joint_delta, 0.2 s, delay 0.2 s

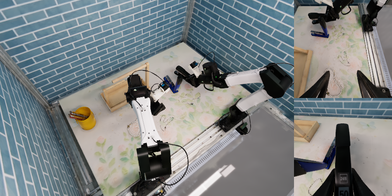R joints 8 74 26 13 -2 0, 350 -246 99, 81 15 -57, 17 -99 -3, 35. L joints -22 82 78 -67 40 60, 233 91 236, -1 -68 -73, -100 0 1, 59. Camera -116 403 934, 48 -33 -81, -57 -82 0

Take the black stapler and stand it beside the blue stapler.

R518684487733641571465 L500500500500500500501
